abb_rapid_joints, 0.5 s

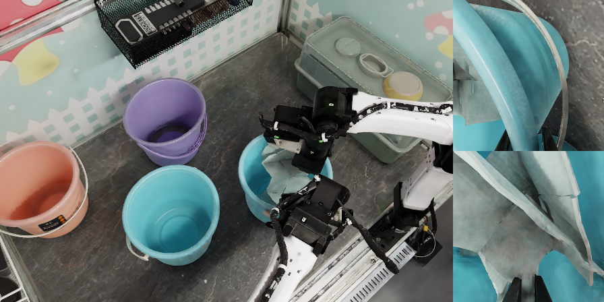R joints 39 93 88 -85 6 14, 231 -143 172, 7 -9 -99, 42 -90 12, 9. L joints -72 87 74 -49 -18 61, 170 -28 170, 45 -33 -83, -67 50 -55, 17. Camera 7 286 962, 41 -32 -86, -62 -79 0
T_ROB_R: MoveAbsJ [39.0,93.0,87.9,-85.5,6.4,13.9], vmax, fine, tool0;
T_ROB_R: g_MoveTo 8.6;
T_ROB_L: MoveAbsJ [-71.7,87.1,74.3,-49.0,-18.2,60.8], vmax, fine, tool0;
T_ROB_L: g_MoveTo 17.2;

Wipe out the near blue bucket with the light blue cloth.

T_ROB_R: MoveAbsJ [40.8,90.8,83.7,-78.3,5.7,3.8], vmax, fine, tool0;
T_ROB_R: g_MoveTo 0.0;
T_ROB_L: MoveAbsJ [-71.7,87.1,74.3,-49.0,-18.2,60.5], vmax, fine, tool0;
T_ROB_L: g_MoveTo 3.2;
